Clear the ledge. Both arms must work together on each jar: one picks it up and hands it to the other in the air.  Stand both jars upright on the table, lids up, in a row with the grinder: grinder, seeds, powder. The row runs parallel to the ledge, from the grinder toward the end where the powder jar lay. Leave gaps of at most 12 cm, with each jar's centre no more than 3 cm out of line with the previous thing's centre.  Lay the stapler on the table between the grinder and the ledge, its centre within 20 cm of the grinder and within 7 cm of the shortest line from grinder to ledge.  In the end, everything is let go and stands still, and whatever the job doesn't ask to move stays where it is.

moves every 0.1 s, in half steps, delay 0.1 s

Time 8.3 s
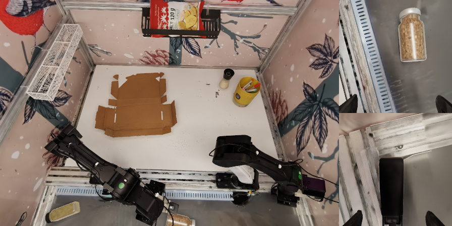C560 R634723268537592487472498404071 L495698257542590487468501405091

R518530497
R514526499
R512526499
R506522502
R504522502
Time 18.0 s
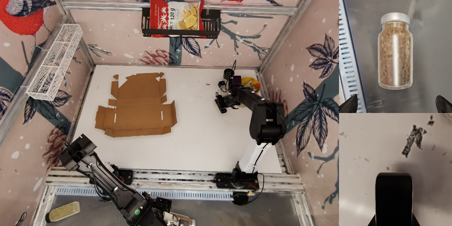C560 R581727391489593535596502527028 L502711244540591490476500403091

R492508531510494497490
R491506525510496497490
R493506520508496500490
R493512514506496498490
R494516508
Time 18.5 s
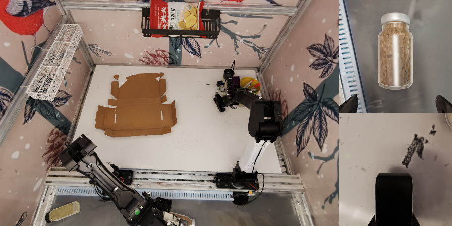C560 R580730394489592538596500528028 L502711244540591490476500403091

R494514506
R494514508
R494514508
R494514504
R494514500
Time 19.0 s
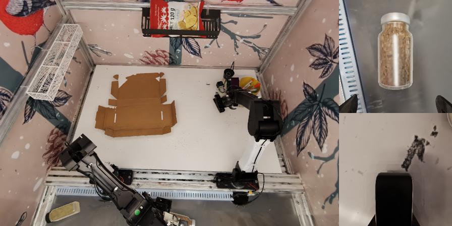C560 R580732395489591539596500529028 L502711244540591490476500403091

R494516498
R494516498
R496516498
R496516496
R496516496
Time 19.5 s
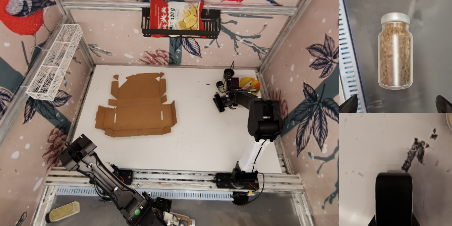C560 R580732396489591540596499529028 L502711244540591490476500403091

R496516496
R496516496
R496516496
R498516496
R498514496
R498508498498500500540 L510516499
R500500500500500500540 L518532499
R500500500500500500535 L524550497
R500492502502500500505 L526562499
R502472496 L522566499
R505456486 L518564499
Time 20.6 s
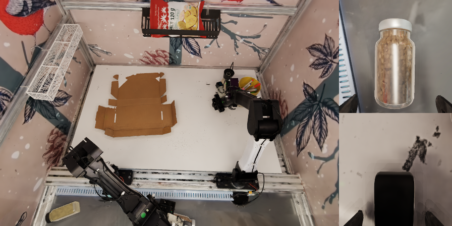C560 R580733395489591540596499529069 L506718243540591491477501403091

R507432480508500504500 L514554497
R511408477516502505500 L510548499
R509394485531502510500 L506540500
R510396495541502514500 L502538502
R510404499545502517500 L496528502
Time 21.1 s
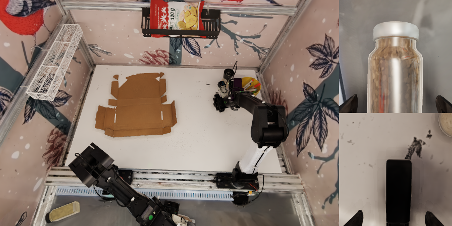C560 R580723390486587548596499529069 L511725241542591491477501403091

R506406508551502517500 L490524505
R503418516541502514500 L486518507
R503416518543500514500 L484518509
R503416518541500514500 L484520509502502506500
R505426510537502512500 L482520509502502506500
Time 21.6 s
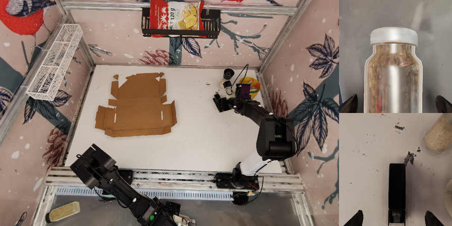C560 R581716389480575563595500530069 L511725241542590490477500403091

R503424510535502510500 L484520509502502506500
R503428512533502510500 L484520509502502506500
R504432508529502508500 L482520509502502506500
R506436508527502509500 L484520509502502506500
R504438508527502509500 L484520509502502506500
